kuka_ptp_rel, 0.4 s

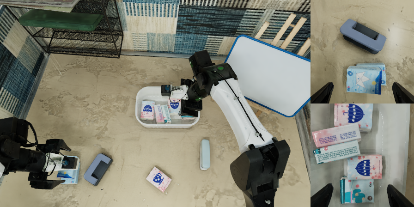R joints 21 141 136 -72 -18 -70, 474 -72 80, 6 37 -93, 100 2 7, 88. L joints 17 77 54 -68 22 107, 214 303 97, 7 -37 -93, -100 -2 -6, 91. Camera 145 -3 762, 42 4 -91, 8 -100 -1

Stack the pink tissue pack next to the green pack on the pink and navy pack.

R: PTP_REL {A1 0.55, A2 2.64, A3 -0.91, A4 2.48, A5 -0.11, A6 0.38}
R: GRIP(86.8)
L: GRIP(91.6)
